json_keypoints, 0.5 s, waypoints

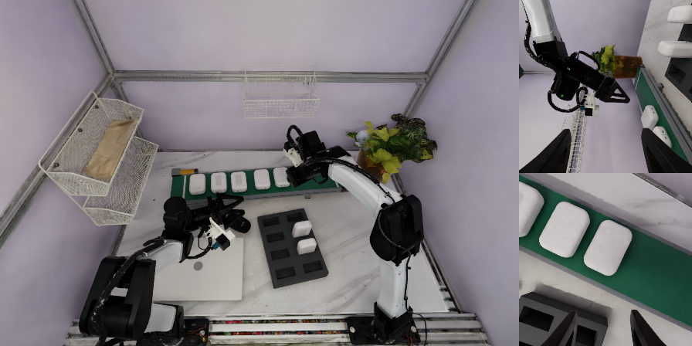R 461 -77 166, 44 24 -86, 52 -85 3, 48. L 296 114 227, 30 -95 0, -1 0 -100, 64. Camera -119 70 887, 64 -2 -77, -2 -100 1
{"right": {"points": [408.6, -106.2, 269.8, 443.6, -48.0, 165.2, 479.3, -106.1, 167.0]}, "left": {"points": [259.6, 228.8, 227.4, 295.1, 114.3, 185.3, 295.9, 114.4, 268.9]}}

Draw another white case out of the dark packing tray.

{"right": {"points": [337.4, -167.1, 275.3, 309.4, -123.4, 162.0, 375.7, -134.2, 161.4]}, "left": {"points": [259.6, 228.8, 227.4, 295.1, 114.3, 184.7, 296.0, 114.4, 269.5]}}
